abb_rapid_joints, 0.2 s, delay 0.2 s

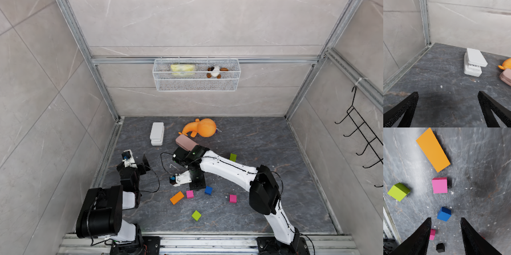R joints 57 126 112 -77 0 -41, 234 50 95, 0 -2 -100, 99 13 -1, 50. L joints 7 87 12 59 -4 -6, 362 362 101, 94 19 -27, 23 -97 10, 94. Camera -107 66 901, 65 1 -76, 1 -100 -1
T_ROB_R: MoveAbsJ [57.1,125.9,112.2,-77.2,0.3,-41.3], vmax, fine, tool0;
T_ROB_R: g_MoveTo 49.9;
T_ROB_L: MoveAbsJ [7.0,87.0,12.2,59.4,-4.4,-6.4], vmax, fine, tool0;
T_ROB_L: g_MoveTo 94.0;

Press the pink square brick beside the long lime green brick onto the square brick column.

T_ROB_R: MoveAbsJ [60.4,128.9,110.6,-71.7,0.4,-39.7], vmax, fine, tool0;
T_ROB_R: g_MoveTo 50.2;
